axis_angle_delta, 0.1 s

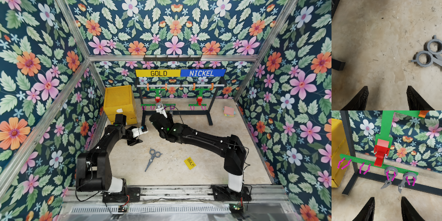R 378 78 253, 93 7 -37, 15 -97 18, 39. L 303 225 102, 28 -51 -81, -95 -28 -15, 52. Camera -117 68 886, 63 -1 -77, -1 -100 0

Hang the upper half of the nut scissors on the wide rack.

right position: 2.8 2.1 1.5; rotation: 0.75 0.21 -0.63 9.3; gripper: 4.0
left position: -2.5 -2.1 -1.4; rotation: 0.01 0.39 -0.92 11.7; gripper: 5.3
